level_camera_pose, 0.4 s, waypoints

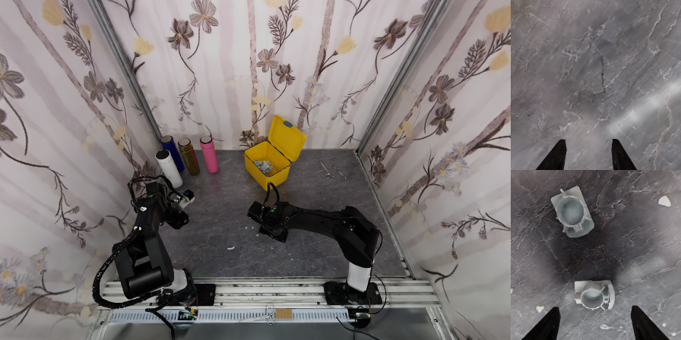R 87 853 352, 8 98 19, 93 0 -38, 65. L -302 818 399, 20 94 28, 82 0 -57, 41. Camera 897, 1 77 63, 100 -1 0
R522713338508598519593500462065 L424705350520594528582500443041

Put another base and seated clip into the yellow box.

R521720338508598520593500462066
